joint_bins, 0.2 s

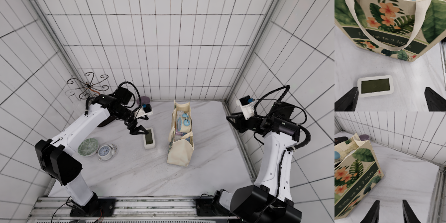R joints -34 77 82 -58 -51 -44, 328 -367 313, 74 44 -51, 49 -87 -2, 32. L joints -24 104 104 -69 38 51, 330 50 238, 1 -68 -73, -99 -10 9, 91. Camera -54 -59 800, 65 0 -76, 0 -100 0

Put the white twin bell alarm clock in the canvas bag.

128 128 128 128 128 128 90 133 123 119 126 121 130 255
